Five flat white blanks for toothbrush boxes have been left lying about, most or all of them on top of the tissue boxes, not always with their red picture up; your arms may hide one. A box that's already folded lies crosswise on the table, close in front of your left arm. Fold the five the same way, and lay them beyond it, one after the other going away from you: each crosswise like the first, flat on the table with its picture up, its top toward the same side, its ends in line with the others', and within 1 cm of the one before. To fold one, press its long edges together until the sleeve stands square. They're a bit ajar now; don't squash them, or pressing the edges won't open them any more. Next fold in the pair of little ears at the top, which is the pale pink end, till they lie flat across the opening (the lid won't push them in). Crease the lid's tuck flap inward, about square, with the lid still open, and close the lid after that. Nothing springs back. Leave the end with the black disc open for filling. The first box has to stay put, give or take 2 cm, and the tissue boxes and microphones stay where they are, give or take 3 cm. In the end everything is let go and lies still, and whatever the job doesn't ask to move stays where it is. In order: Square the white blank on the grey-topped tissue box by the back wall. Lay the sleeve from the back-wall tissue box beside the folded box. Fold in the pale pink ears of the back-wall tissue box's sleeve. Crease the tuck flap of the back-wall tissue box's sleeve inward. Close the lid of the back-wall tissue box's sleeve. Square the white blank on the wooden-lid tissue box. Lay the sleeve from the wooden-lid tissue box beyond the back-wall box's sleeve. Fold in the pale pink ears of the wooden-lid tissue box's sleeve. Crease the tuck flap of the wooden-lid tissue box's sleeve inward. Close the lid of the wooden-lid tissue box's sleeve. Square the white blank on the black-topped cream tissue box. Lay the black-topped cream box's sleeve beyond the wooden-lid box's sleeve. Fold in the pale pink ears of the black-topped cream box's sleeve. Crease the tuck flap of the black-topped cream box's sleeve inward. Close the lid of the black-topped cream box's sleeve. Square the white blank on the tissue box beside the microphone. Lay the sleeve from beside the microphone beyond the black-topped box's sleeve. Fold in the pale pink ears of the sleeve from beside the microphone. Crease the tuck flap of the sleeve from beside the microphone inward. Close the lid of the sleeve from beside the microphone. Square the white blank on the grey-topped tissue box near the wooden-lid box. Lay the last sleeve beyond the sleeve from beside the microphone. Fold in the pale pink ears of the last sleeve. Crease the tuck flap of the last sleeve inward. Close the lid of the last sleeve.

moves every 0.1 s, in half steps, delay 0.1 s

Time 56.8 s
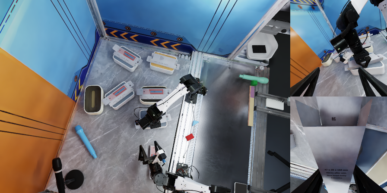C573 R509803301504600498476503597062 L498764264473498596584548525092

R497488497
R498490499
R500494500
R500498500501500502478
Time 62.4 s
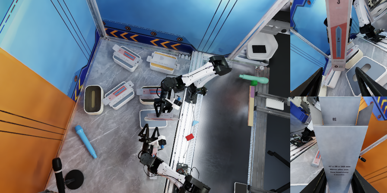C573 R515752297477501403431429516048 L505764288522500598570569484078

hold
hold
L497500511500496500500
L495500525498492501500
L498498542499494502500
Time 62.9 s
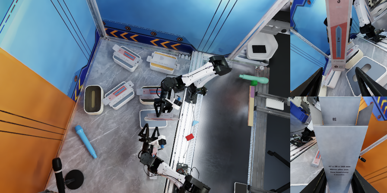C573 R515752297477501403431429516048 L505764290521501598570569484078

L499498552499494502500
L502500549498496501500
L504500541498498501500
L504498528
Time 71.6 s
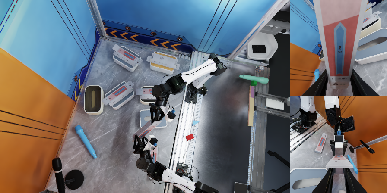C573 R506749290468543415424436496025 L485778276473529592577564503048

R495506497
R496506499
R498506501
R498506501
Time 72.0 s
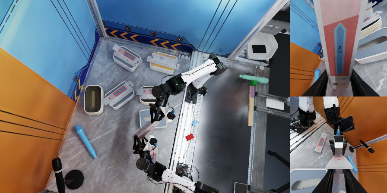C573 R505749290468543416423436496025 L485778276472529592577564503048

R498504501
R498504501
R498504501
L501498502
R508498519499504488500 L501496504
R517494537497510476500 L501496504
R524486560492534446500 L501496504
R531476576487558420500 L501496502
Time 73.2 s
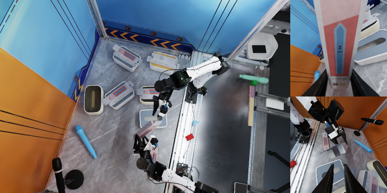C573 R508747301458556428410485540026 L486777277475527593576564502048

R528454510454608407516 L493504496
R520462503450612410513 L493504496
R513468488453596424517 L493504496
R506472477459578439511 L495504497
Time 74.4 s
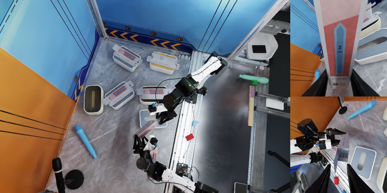C573 R512748293453568443462542582033 L486778277473528592577564503048

R499472496492498509492
R501470498492498509500
R502472499494498508500
R502472499494498508500
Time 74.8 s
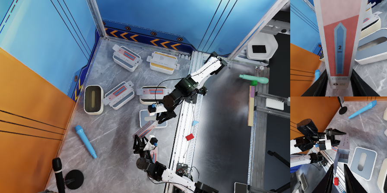C573 R512748292453567443461542582025 L486778277473528592577564503048

R502472499494498508500
R502472499494498508500
R502474501493498506500
R502476501495498506500
R502478501495500506500
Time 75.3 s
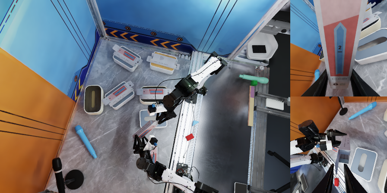C573 R512747292452566442461543581025 L486778277473528592577564503048

R501484502
R500488500
R500492500
hold
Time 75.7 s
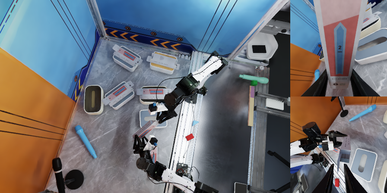C573 R512745292451564441460543581025 L486778277473528592577564503048

hold
hold
hold
R500500500500500500476
R500500500500500500476
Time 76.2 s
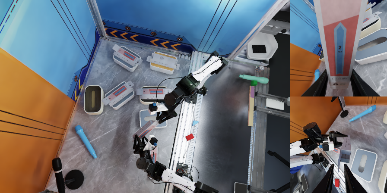C573 R512745292451564441460543581010 L486778277473528592577564503048

R500500500500500500491
hold
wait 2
R514490483482478497499
R528480467463458496499
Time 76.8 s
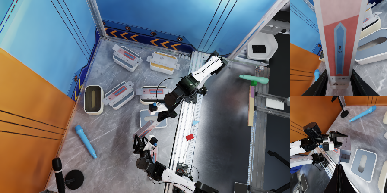C573 R512744291453562437457546578002 L486778277474528592577563503048

R530482466455450497499
R527484471454450499499
R525486472454452499499
R524486470452452500499
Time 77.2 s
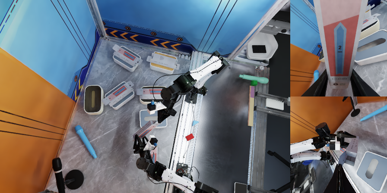C573 R512744290464550421448559562002 L486778277474528593578563503048

R523486472452452500499 L498502499
R522486475452454500499 L498502499
R508498479458462500499
R493510483465470500499
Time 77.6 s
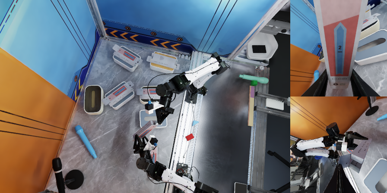C573 R512745288478533408440569540002 L486778277475528593577563502048

R492508486475478501499
R495504491484486501499
R493506496489494499514
R488508495489498499508
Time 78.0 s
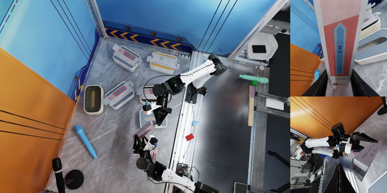C573 R511746286485525404437572529004 L486778277473528592577564503048

R487512498492498500506
R489524499
R494526500 L504502501
R496528499500496494500 L504502501
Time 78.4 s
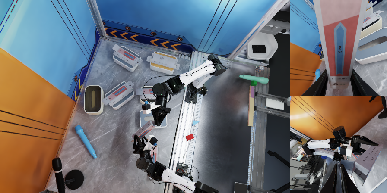C573 R510744286483520403435572526010 L485778276472528592576564503048

R500526500504500493500 L504500499
R504524499506502492500 L504502499
R497530511519514492510 L504502501
R489536526529526491510 L507502502
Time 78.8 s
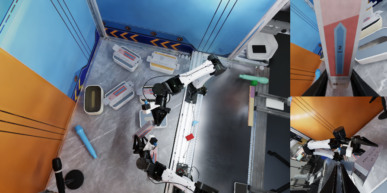C573 R509745286482521404436572528014 L485778276472528592576564503048

R488532531540536494517 L504502501
R488526531547544497512
R490528528553550497513
R488534531558554493508 L504502501
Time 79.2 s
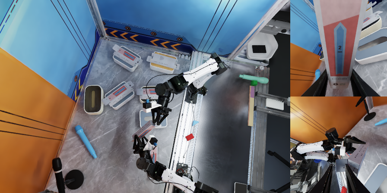C573 R508744288465536414443565550034 L485778277473528592577564503048

R486542531560554493506
R486544529560554493500
R487554519557546489500
R488562510552540487500
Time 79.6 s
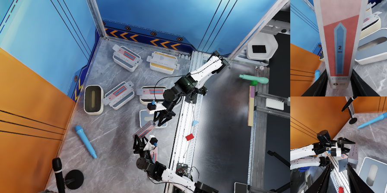C573 R509741288448552432454549574039 L486778277473528592577564503048

R492564507541526484500
R497556503529514485500
R498546509519510488500
R500536508514506492500
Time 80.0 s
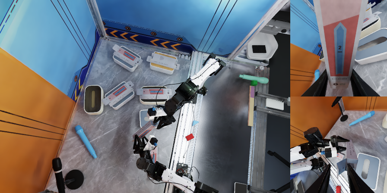C573 R509745286445563445462540583039 L486778277473528592577564503048

R500530506512504492500
R500528506510504493500
R499526504508502493500
R499526504508502493500
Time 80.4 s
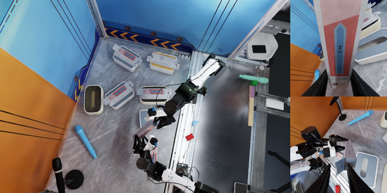C573 R509746287445564446463539584039 L486778277473528592577564503048

R499524502507502494500
R499518502505502494500
R501510502
R501504502
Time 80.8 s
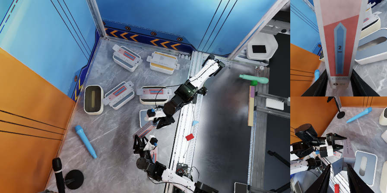C573 R509748287446567449465538586039 L486778277473528592577564503048

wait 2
R500504506
R499508511499498502500
R499510519
R504506526
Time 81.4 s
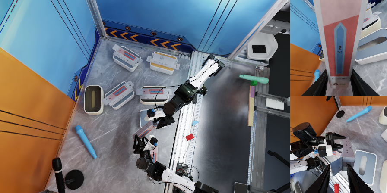C573 R509751288447568449466537586039 L486778276473529592577564503048

R501492531497496505500
R499488532497496505500 L498494501
R498492530497494505500 L498496501
R500500527499494504500 L498496501
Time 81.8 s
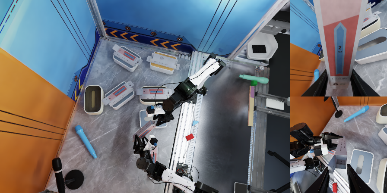C573 R508750293446568450467538586039 L486779276473529592577563503048

R499504523499494504500 L498496501
R496504520497494505500 L498496501
R492506515497496505500 L501496502
R486508510497496505500 L501496502
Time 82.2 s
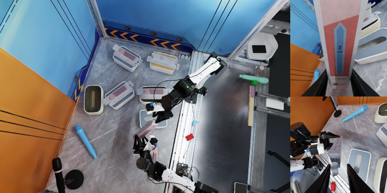C573 R507752296447568449467538586039 L486779276473529592577563503048

R485510505497496505500 L498496501
R483510499497498505500 L498496501
R486510496497496505500 L498496501
R488508493499496504500 L501496502
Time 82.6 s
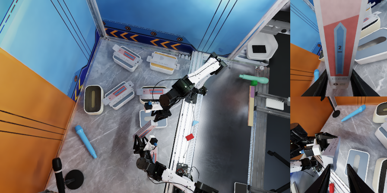C573 R506754297446568450467538586039 L486779276473529592577563503048

R490508495 L498496501
R492506494 L498496501
R493504496 L498496501
R493504498 L499496502
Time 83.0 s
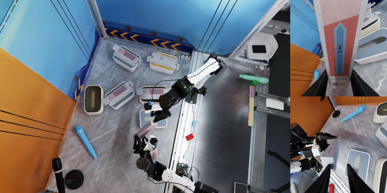C573 R505754297446568450467538586039 L486779276473529592577563503048

R493504496
R495504497
R497502497
hold
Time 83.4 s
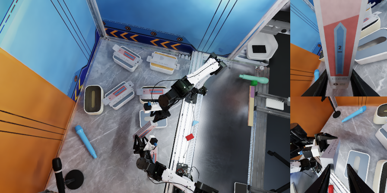C573 R505754297446567449466538586039 L486778276473529592577564503048

hold
hold
hold
hold
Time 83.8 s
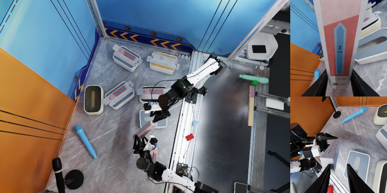C573 R504754297446566449465538586039 L485778276473529592577564503048

R512496507
R524490516501498498500
R541470532
R557452546
R561450563503498497500 L496520487485488492490
R555448573504500501500 L492538473472474481490
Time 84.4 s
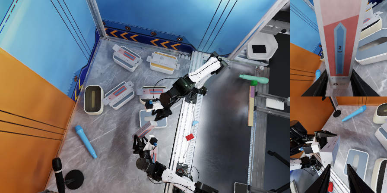C573 R509752301447567449465538586039 L485777276472528592577564503048

R551468602516508499523 L496548445454464472490
R553490622530516495523 L506554423440460466490
R556510640537518491534 L512562394430460460490
R556520652540518488523 L521574375420460455490
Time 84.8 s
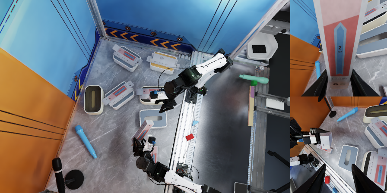C573 R514749316444571458470531590072 L483777270462547580582557505048

R553532657539516484522 L527582360414464450490
R554544655540514480510 L532584347412466449490
R554556649539512476505 L535580344410472450490
R555562644536508473500 L539582344409476446490
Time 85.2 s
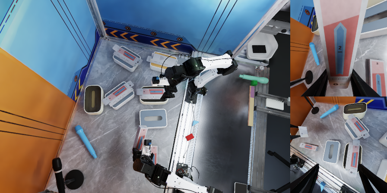C573 R517753341444580479485515598093 L482782252461577551590544503048

R553564643531508470500 L542578352409482446490
R550560640528508467500 L541572358411486445490
R549562636523510464500 L539568380418492449490
R546564633518510461500 L538564397428494453490
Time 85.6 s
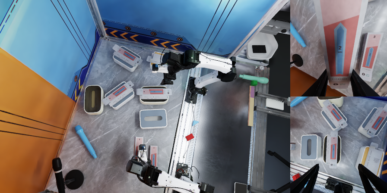C573 R521763371456590500502501600093 L483792234479597510598521498048

R547568630513512459500 L538558424442498459490
R548566628510514457500 L537552443452502464490
R547568624506516457500 L535542463464504469490
R545568622501518456500 L532534476473504473490
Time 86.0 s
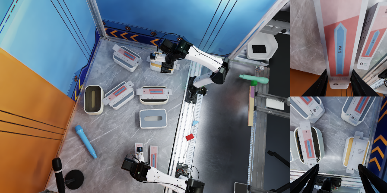C573 R525774391473596507513497599093 L484798228491599493600509497048

R538560608496520459500 L532522480481504478490
R528550596494520466500 L530512481485502484490
R520536567494516473500 L531508478485502486490
R518530547491514478500 L532508480487502485490
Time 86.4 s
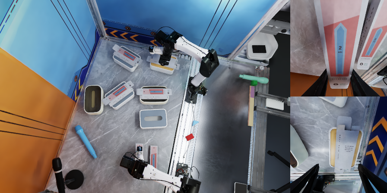C573 R528788409494600503526498597093 L484800228494599490600506495048

R517520522492510481500 L532508480487500485490
R517514508491508484500 L532508480487500485490
R516500497495504489500 L528508481490500486490
R515490495495504491500 L521506486493500490490
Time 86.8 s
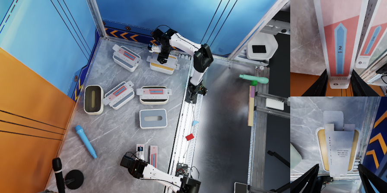C573 R528792412499600500528500596093 L486800227497599487600502495048

R515484494498504492500 L514504492496500493490
R515484494498504492500 L509504495
R516484491498504492500 L505504496
R516484491496504493500 L504504499
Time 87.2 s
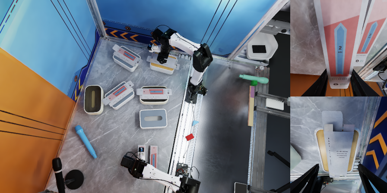C573 R528792412499600501528499596093 L487800226500599485600500495048

R516488491496504493500 L502504499
R516492489496502493500
R514498490496502495500
R508498493
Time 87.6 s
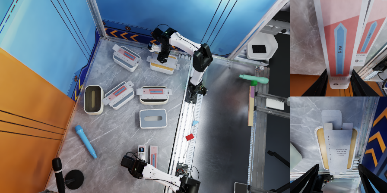C573 R530790412501600500529500596093 L488801226500599485600499495048

R503498497
hold
hold
hold
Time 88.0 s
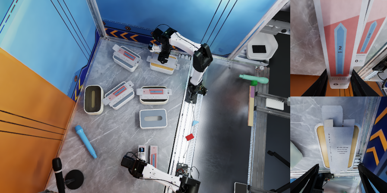C573 R530790411502600499529500596093 L488801226500599485600499495048

R499506502504502501500 L499508502
R497512505508504500500 L499514504501500502490
R497524503508504500500 L502524506
R497534503507502502500 L504528507
R496538501 L505530509
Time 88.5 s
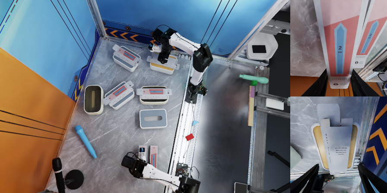C573 R531794412504600501532498595093 L490805226501599484600498494048

R492538500504498505500 L505530509
R492532502504498505500 L505528509
R490528503504498505500 L507526508
R492526500 L507520508
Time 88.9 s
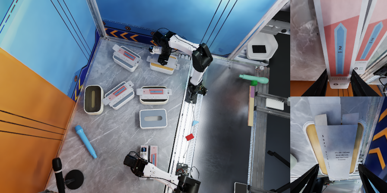C573 R531798412503600501532498595093 L492810226502599484600497494048

R496526499502498501500 L506514507
R495520497 L502506508502498506490
R496512499 L504504507
R495510497 L504504505
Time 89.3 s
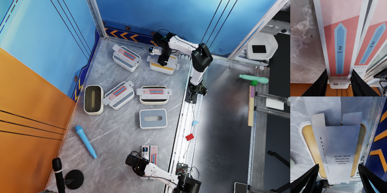C573 R531800412503600502532498595093 L493812226501599484600498495048

R497510497 L506504505
R497510497 L503502503
R496510495 L503502503
R496508495 L503502503
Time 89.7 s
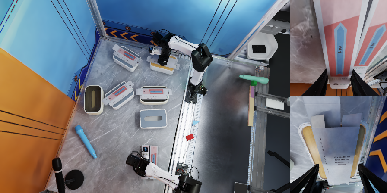C573 R531801412503600502532497595093 L493812226501599484600499495048

R499506496 L503502503
L503502503
hold
hold
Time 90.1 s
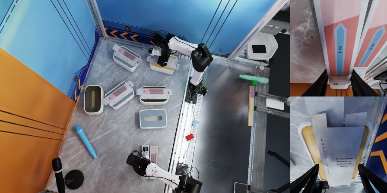C573 R531801411503600502531497595093 L494812227500599485600500495048

hold
hold
hold
R498506501 L502500499499502498514
R498512499502500499500
